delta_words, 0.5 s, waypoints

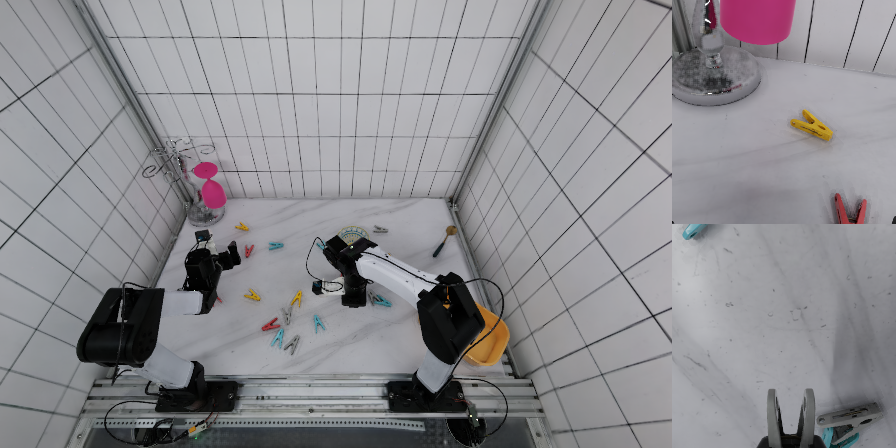R 50 792 368, 1 100 0, 5 0 100, 16. L -385 769 545, -14 31 94, 98 -8 17, 92. Camera 887, 0 77 64, 100 0 0

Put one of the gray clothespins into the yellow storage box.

R right 5 up 6 tipaway 1 cw 1 close 16 L right 0
